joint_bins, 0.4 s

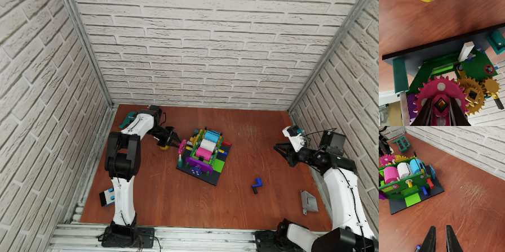R joints -20 65 59 -45 -47 -43, 305 -284 251, 64 54 -54, 64 -76 0, 15. L joints -8 121 94 -60 46 -68, 391 130 109, -7 -72 -69, 87 -38 31, 22. Camera -111 93 905, 61 -2 -79, 2 -100 4

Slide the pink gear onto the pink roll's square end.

128 128 128 128 128 128 40 127 128 128 128 128 127 27
